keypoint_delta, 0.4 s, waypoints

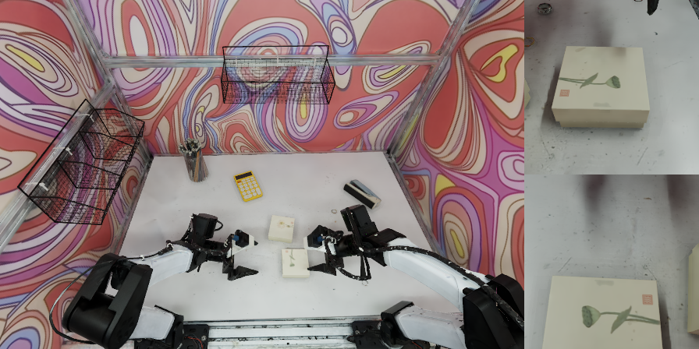R 142 744 322, -76 64 9, 1 -14 99, 90. L -34 756 316, 91 41 2, 2 0 -100, 90. Camera 845, -1 75 66, 100 1 0

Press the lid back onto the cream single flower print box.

R499495503497497493497496502 L500500500500500495500500504
